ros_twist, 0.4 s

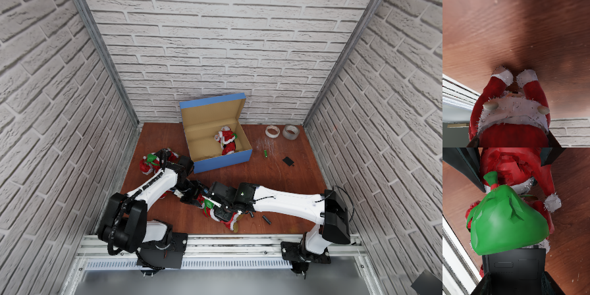R 130 66 124, 21 26 -94, 92 -38 10, 47. L 163 161 91, -13 -56 -82, 97 -24 1, 46. Camera -135 83 886, 61 1 -79, 7 -100 4

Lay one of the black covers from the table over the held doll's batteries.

right_twist: {linear: {x: -0.002, y: -0.001, z: 0.000}, angular: {x: 0.00, y: -0.01, z: 0.00}}
right_gripper: {position: 0.043}
left_twist: {linear: {x: 0.000, y: 0.000, z: 0.000}, angular: {x: 0.00, y: 0.00, z: 0.00}}
left_gripper: {position: 0.043}
